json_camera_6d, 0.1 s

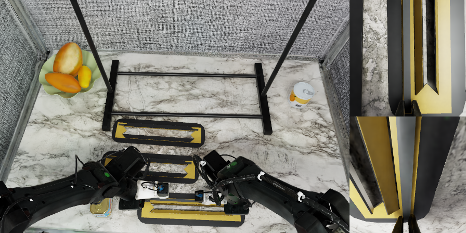R 189 261 858, 23 49 84, 5 -87 49, 7. L -88 248 861, 43 46 78, -5 87 -49, 7. Camera 893, 0 -50 -87
{"right": {"position": [0.189, 0.261, 0.858], "rotation": [-0.972, 0.073, 0.224, 0.048, -0.869, 0.493], "gripper": 0.007}, "left": {"position": [-0.088, 0.248, 0.861], "rotation": [0.902, -0.172, -0.395, -0.047, 0.872, -0.487], "gripper": 0.007}}

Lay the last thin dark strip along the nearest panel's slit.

{"right": {"position": [0.187, 0.262, 0.857], "rotation": [-0.974, 0.069, 0.216, 0.050, -0.862, 0.504], "gripper": 0.004}, "left": {"position": [-0.091, 0.251, 0.862], "rotation": [0.909, -0.175, -0.379, -0.042, 0.866, -0.499], "gripper": 0.003}}
